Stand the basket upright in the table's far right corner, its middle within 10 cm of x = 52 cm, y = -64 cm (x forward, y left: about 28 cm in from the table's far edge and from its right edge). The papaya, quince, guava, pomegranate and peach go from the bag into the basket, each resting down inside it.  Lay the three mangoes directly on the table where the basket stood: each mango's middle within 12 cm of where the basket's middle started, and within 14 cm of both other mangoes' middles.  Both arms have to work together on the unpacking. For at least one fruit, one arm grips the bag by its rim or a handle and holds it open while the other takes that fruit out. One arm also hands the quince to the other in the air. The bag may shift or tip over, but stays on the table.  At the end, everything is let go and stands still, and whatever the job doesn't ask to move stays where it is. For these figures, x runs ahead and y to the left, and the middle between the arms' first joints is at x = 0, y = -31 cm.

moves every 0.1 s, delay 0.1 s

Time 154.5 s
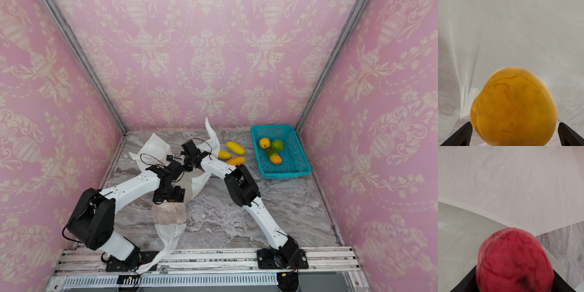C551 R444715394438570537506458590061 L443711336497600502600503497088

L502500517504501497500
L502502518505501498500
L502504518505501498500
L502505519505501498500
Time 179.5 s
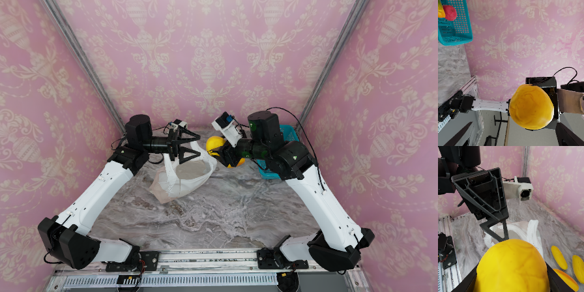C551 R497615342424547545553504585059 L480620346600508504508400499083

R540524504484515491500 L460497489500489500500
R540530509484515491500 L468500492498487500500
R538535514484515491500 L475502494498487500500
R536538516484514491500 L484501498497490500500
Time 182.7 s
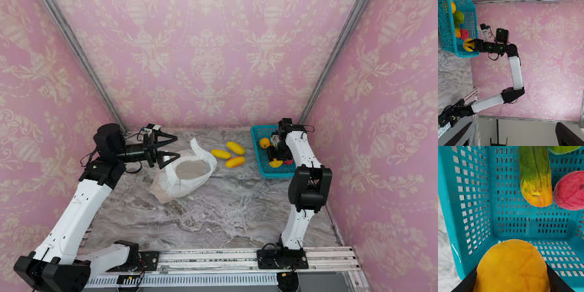C551 R570694380498599513600501506059 L466618344597508522508400501083

R513540506
R512534504
R510528502
R508525499497501499500
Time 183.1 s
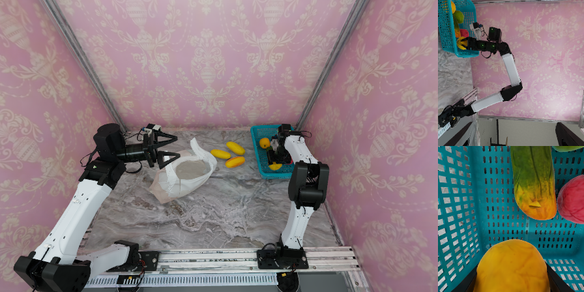C551 R573703383498599515600501506059 L466618344597508522508400501083

R507523496496501499500
R506522494496501499500
R506522492495501499500
R506522491495501500500
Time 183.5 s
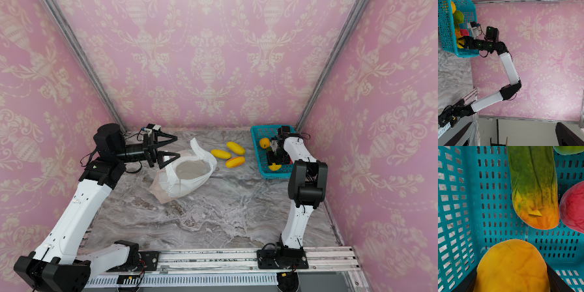C551 R573707384499599516600500506059 L466618344597508522508400501083

R505521491495501500500
R505521491495501500500
R506518491495501499500
R506515491495501499500
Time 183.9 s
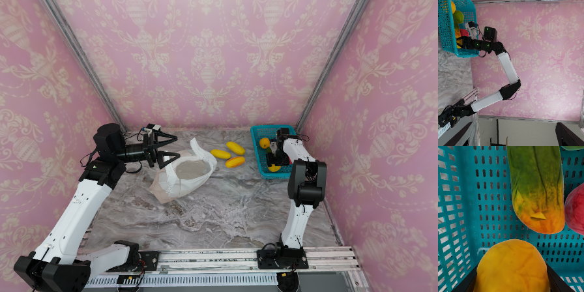C551 R573709384499599516600500506059 L466618344597508522508400501083

R506513490495501499500
R505513490495501500500
R505513489494501500500
R504511491495501500500
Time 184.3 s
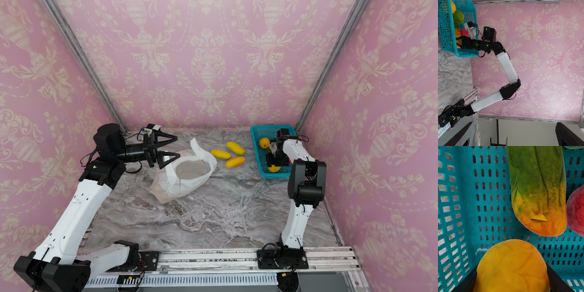C551 R573711383499599515600500506059 L466618344597508522508400501083

R503507493496501500500
R501503495
R501500497
R501500498
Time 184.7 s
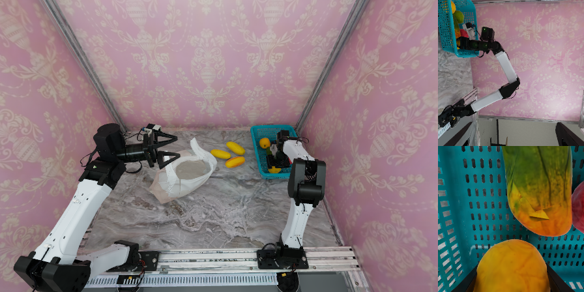C551 R574713383499599513600500505059 L466618344597508522508400501083

hold
hold
R500499500500500500523
R500499500500500500523
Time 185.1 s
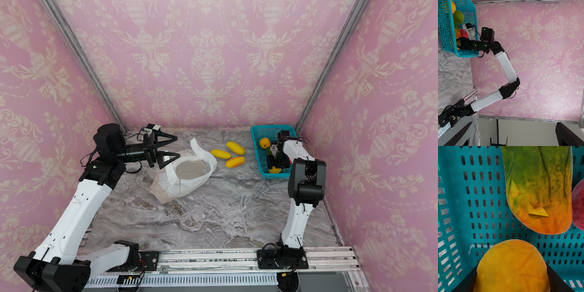C551 R574713382499599512600500505068 L466618344597508522508400501083

R500499500500500500515
R500499501
hold
hold
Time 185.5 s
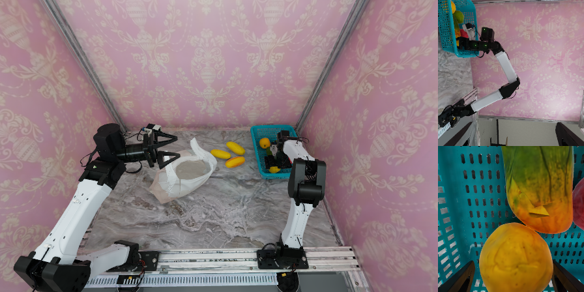C551 R574713382499599512600501505082 L466618344597508522508400501083

R500475499
R500450497
R500429494
R499416489
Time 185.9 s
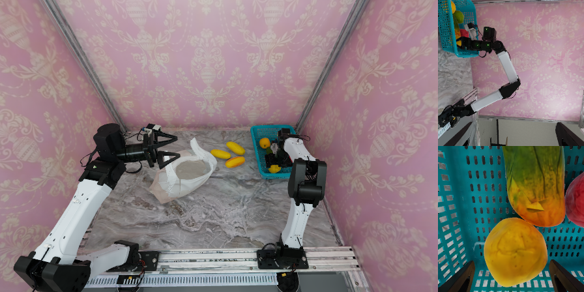C551 R574705383499599511600501505082 L466618344597508522508400501083

R499413479502500500500
R498412473
R498426472502500500500
R498439474503500499500
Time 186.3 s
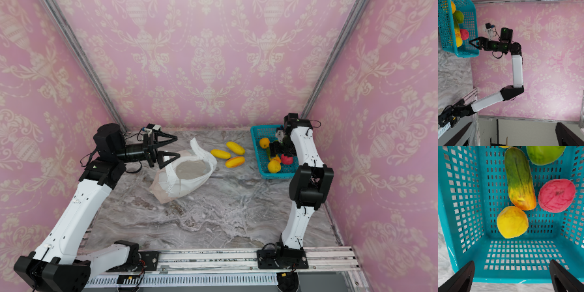C551 R575679381499599516600500505082 L466618344597508522508400501083

R498464477
R498478484
R499486491
R499488495
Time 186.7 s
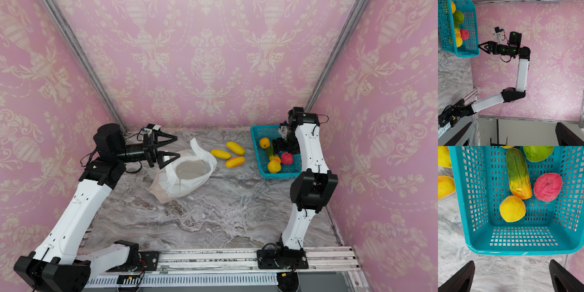C551 R574673376500599515600500505082 L466618344597508522508400501083

R499487497503500500500
R499487498504500500500
R499487499504500500500
R500489500504500500500
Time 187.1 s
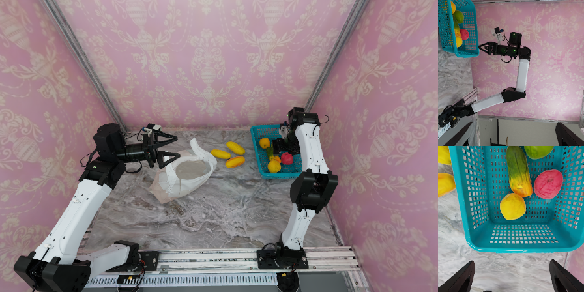C551 R574672375500599515600500505082 L466618344597508522508400500083

R500493501
hold
R500502501
R500502501
